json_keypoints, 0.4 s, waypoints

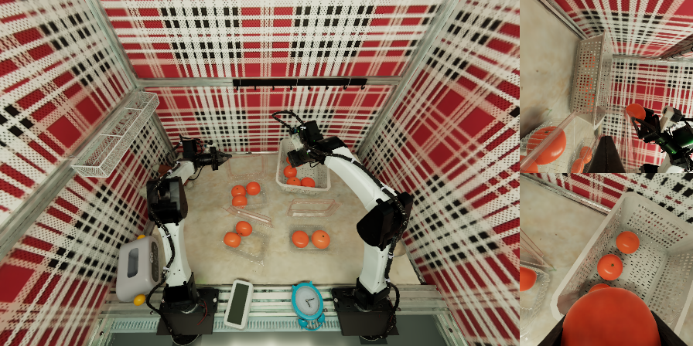R 495 -112 239, 61 11 -78, 36 -92 15, 65. L 564 203 176, 34 -92 -19, 9 -16 98, 0. Camera -51 54 796, 64 0 -77, -1 -100 0
{"right": {"points": [421.6, -125.1, 333.0, 480.0, -72.4, 232.9, 510.2, -150.8, 245.2]}, "left": {"points": [522.9, 313.6, 197.9, 564.9, 201.4, 185.5, 563.1, 204.7, 165.8]}}

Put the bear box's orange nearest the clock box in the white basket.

{"right": {"points": [454.0, -163.3, 306.9, 507.1, -117.1, 202.1, 539.8, -186.4, 217.3]}}
